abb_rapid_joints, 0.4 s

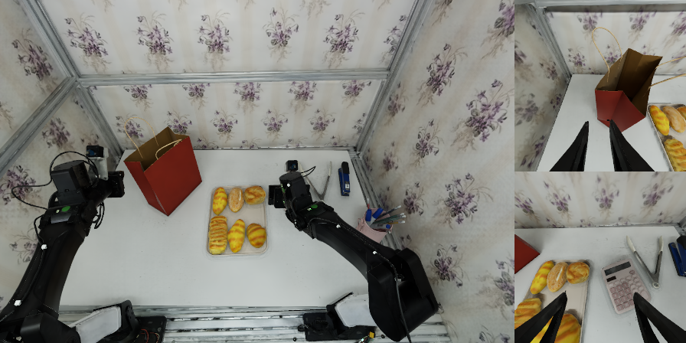R joints 25 79 50 -9 17 17, 376 -170 182, 83 9 -56, 5 -100 -7, 87. L joints 11 66 58 -19 9 5, 369 351 281, 89 3 -45, 2 -100 -1, 25. Camera -136 -67 862, 66 -1 -75, -2 -100 0
T_ROB_R: MoveAbsJ [24.9,78.5,50.5,-8.5,16.9,17.0], vmax, fine, tool0;
T_ROB_R: g_MoveTo 87.3;
T_ROB_L: MoveAbsJ [10.8,65.7,58.2,-19.4,9.2,5.4], vmax, fine, tool0;
T_ROB_L: g_MoveTo 24.6;

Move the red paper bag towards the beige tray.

T_ROB_R: MoveAbsJ [36.1,108.2,93.5,-57.7,2.5,35.9], vmax, fine, tool0;
T_ROB_R: g_MoveTo 78.3;
T_ROB_L: MoveAbsJ [14.9,94.3,104.1,-58.6,23.6,25.4], vmax, fine, tool0;
T_ROB_L: g_MoveTo 23.7;
